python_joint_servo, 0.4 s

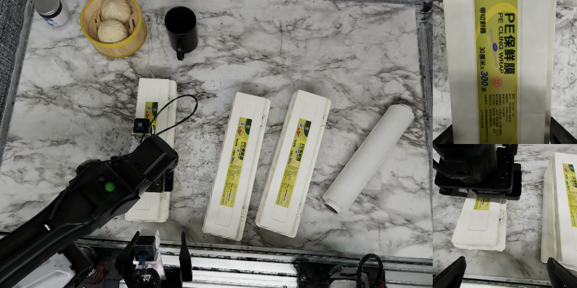R joints 98 124 102 -75 54 97, 77 109 137, 82 4 -58, 6 -100 1, 89. L joints -40 78 49 -47 -13 -40, 225 160 84, 32 2 -95, 2 -100 -2, 83. Camera 143 -1 780, 21 2 -98, 7 -100 0
right.servo_j([1.717, 2.157, 1.787, -1.302, 0.938, 1.690])
right.gripper.move(0.089)
left.servo_j([-0.707, 1.356, 0.861, -0.826, -0.223, -0.697])
left.gripper.move(0.083)

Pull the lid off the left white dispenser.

right.gripper.move(0.090)
left.servo_j([-0.852, 1.401, 0.888, -0.852, -0.268, -0.893])
left.gripper.move(0.070)
